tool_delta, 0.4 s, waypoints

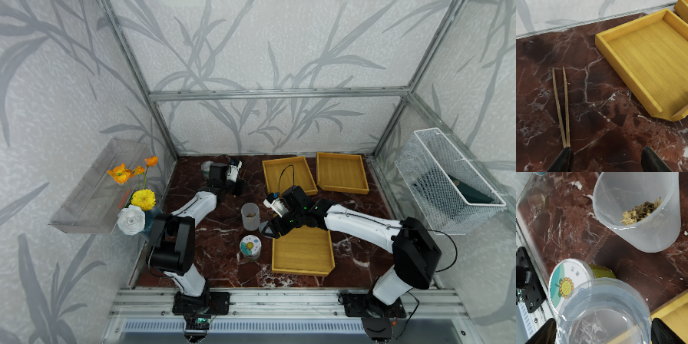R 22 755 354, -69 72 4, 57 51 64, 73. L -105 748 573, 39 61 69, 90 -10 -42, 50. Camera 888, -3 76 64, 100 3 0

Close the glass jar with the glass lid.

R528506455535523527495 L498569458464528519514
